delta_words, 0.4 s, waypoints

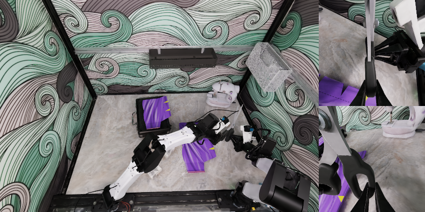R 412 792 426, -39 40 83, 92 25 31, 10. L 334 764 409, 78 61 14, 36 -25 -90, 16. Camera 884, -1 77 64, 100 1 0

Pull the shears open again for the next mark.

R down 1 tipaway 0 close 10 L left 2 down 1 near 1 tipnear 1 tipleft 1 close 16
